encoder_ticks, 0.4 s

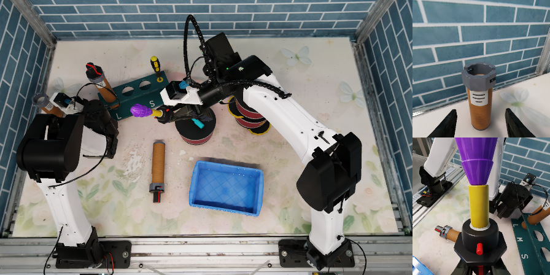R joints 34 119 110 -52 -60 -65, 313 81 236, -28 86 -42, 92 37 13, 20. L joints -1 129 47 75 -69 -5, 418 449 75, 38 92 -4, 93 -38 0, 58. Camera 10 -12 845, 37 1 -93, 0 -100 -1
2436,3398,3305,1456,1364,1310,20,2032,3511,2588,2905,1259,1987,58

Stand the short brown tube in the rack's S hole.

2436,3398,3305,1456,1364,1310,8,2054,3509,2605,2894,1274,1991,59
